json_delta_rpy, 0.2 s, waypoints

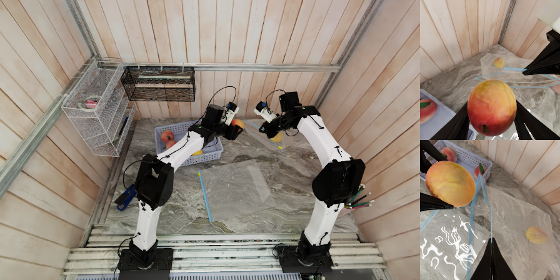R 468 -181 235, 42 42 -80, 70 -71 0, 1. L 486 -62 236, 53 -71 -47, -73 -66 18, 64. Camera -117 72 882, 63 -2 -77, -2 -100 1

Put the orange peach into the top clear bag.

{"right": {"rotation": {"roll": -0.1, "pitch": -0.1, "yaw": 0.1}, "grip": 0.00}, "left": {"position": {"x": -3.7, "y": 0.0, "z": 30.1}, "rotation": {"roll": -1.9, "pitch": -4.0, "yaw": -0.6}, "grip": 0.65}}
